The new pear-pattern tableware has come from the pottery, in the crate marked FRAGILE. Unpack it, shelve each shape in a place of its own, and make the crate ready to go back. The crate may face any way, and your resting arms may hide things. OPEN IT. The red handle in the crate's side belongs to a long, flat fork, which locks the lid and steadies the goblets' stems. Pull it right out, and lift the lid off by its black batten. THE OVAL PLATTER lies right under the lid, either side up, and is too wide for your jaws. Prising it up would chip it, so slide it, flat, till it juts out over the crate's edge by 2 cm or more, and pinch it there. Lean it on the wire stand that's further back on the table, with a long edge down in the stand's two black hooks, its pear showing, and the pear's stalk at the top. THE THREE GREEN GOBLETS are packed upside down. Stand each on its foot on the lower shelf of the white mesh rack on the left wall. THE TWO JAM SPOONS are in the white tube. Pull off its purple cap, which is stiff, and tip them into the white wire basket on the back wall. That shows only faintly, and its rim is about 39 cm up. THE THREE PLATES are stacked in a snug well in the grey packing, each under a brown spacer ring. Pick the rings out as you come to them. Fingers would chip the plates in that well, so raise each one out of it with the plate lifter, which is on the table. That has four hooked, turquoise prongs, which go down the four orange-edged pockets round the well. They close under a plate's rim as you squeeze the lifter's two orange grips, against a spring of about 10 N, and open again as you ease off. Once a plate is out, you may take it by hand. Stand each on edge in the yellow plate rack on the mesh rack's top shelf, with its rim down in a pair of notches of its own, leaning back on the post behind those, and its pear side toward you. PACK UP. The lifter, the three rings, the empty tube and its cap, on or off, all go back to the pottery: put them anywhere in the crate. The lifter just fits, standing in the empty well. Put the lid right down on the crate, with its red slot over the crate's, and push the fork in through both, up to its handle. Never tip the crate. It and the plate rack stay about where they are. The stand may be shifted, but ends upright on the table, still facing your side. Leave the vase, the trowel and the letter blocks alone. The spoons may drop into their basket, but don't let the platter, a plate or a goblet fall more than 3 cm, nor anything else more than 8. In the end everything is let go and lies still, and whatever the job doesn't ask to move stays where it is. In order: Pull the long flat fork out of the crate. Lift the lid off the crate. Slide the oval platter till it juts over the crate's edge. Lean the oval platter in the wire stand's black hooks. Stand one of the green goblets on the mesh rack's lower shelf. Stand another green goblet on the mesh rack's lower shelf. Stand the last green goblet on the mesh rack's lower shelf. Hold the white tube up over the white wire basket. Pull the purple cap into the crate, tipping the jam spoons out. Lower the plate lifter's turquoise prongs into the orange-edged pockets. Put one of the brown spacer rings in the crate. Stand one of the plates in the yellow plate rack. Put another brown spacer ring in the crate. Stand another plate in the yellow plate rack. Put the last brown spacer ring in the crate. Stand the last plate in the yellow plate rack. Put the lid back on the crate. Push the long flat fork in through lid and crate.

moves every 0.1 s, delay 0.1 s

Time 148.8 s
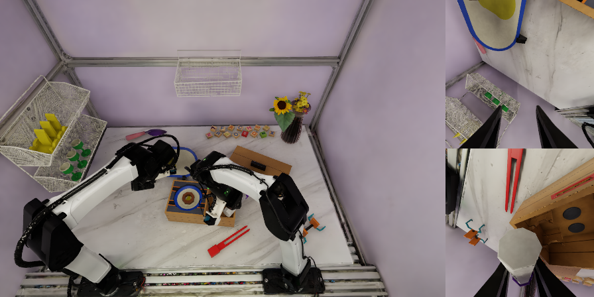C550 R511691341538592496434530569033 L425669359455580539521552417050

R490486485493564514490 L582506470517466447500
R487485487491564511490 L583500471515466447500
R486486487489564509490 L583496472513466446500
R485486491486565506490 L583490473510466445505
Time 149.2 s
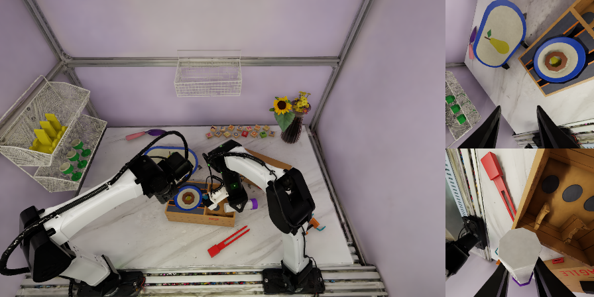C550 R512690338516594469484534593033 L449669349484587546564545438051

R484486493484565505490 L584485474508467444505
R483485496482564504490 L583480475506468443500
R482485498480563503490 L583477476505469443500
R481483503478562503490 L583477475503470443500
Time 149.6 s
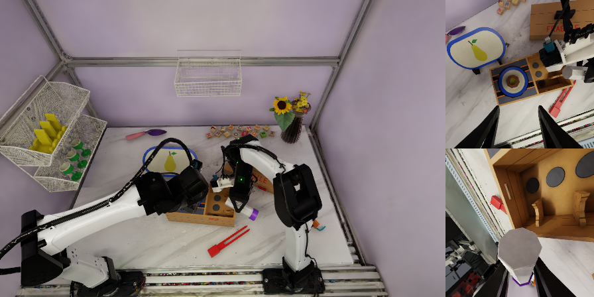C550 R513689338487587452540549577033 L474666339513583554592509463055

R481482508477561503490 L582478475501472444500
R482480511475559503490 L574487475499478453500
R483479513474558504490 L566496475497484461500
R485476515472556504490 L545504489497489475500
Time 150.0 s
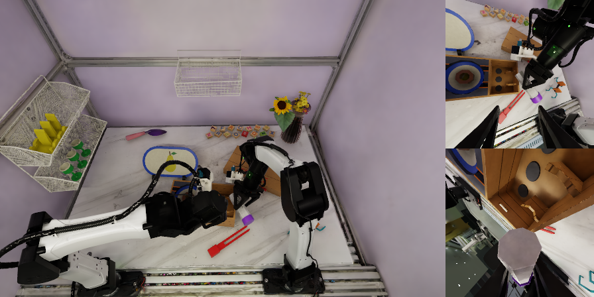C550 R513688338456572446574563524033 L497660329539570560592463483055

R488475518471555505490 L527507502498492484500
R492474521469553506490 L514507509500494491500
R495475522467552507490 L508508511501496495500
R500477516469547508490 L505509508501498498500
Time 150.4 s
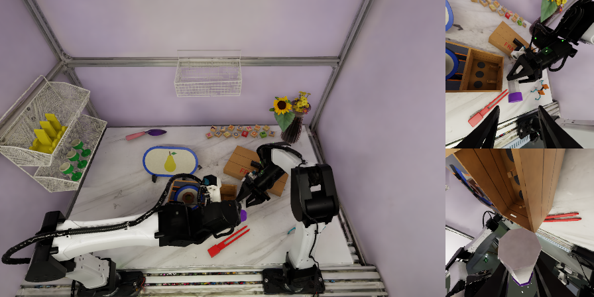C550 R514685340428555458569560460033 L505661326546565560586449490055

R504479510473541508490 L504509506
R501481509484527506490 L504508504
R496483511493515504490 L504508503
R493487513500506503490 L504508503
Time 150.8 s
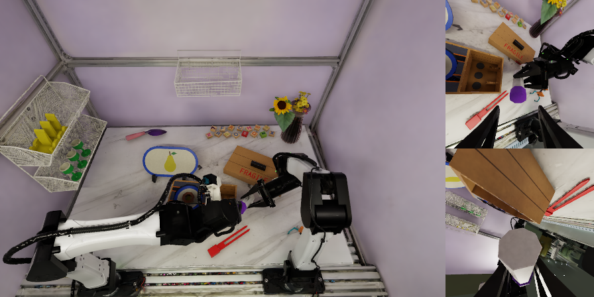C550 R518683340412541476543545422033 L506661327546565561585448491055

R492489509502502502490 L502507503
R493490508504501502490 L501504502
R494491508504501502490
R495491507505500501490
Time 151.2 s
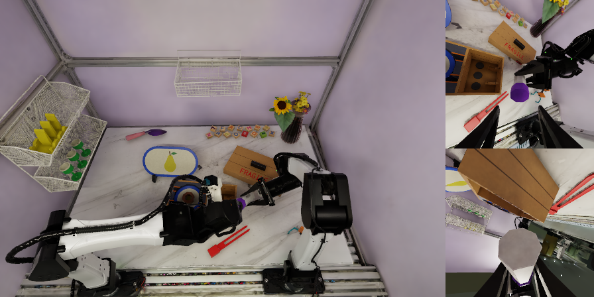C550 R517682341411539478539543419033 L506663328545565561585448492055

R496493505505500501490
R498495503503500500490
R499498501
hold
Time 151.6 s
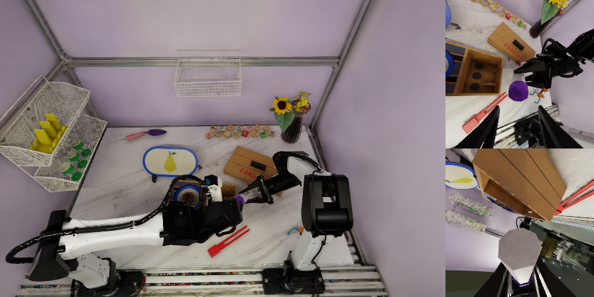C550 R516679343410539480538546420033 L507663328546564562585447492055

hold
hold
hold
L506505507500501499500
L513510515500502498500
